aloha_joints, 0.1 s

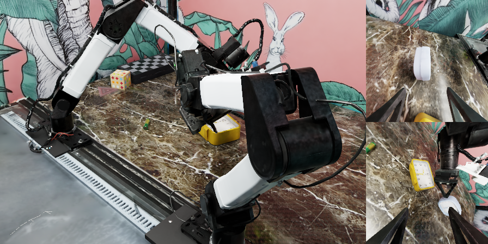R joints 63 54 32 -21 30 -17, 200 -95 146, 73 33 -60, 67 -52 53, 73. L joints -36 128 91 -12 48 23, 349 -122 92, -11 -86 -49, -97 -2 25, 72. Camera -406 -567 579, 62 59 -51, 69 -73 0
[-0.634, 2.230, 1.594, -0.209, 0.837, 0.406, 0.77, 1.103, 0.948, 0.566, -0.364, 0.529, -0.289, 0.78]

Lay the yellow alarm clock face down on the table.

[-0.661, 2.133, 1.501, -0.197, 0.696, 0.292, 0.71, 0.989, 0.916, 0.587, -0.398, 0.325, -0.163, 0.77]
